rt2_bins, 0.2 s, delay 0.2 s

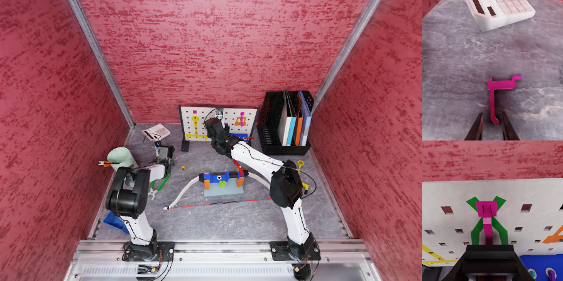R 520 12 242, 94 -5 -34, -6 -100 0, 44. L 434 316 45, 66 30 -69, 40 -92 -1, 23. Camera -111 64 879, 63 -2 -77, -1 -100 2

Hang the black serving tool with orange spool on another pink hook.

0 128 128 128 128 128 128 255 128 128 128 128 128 128 195
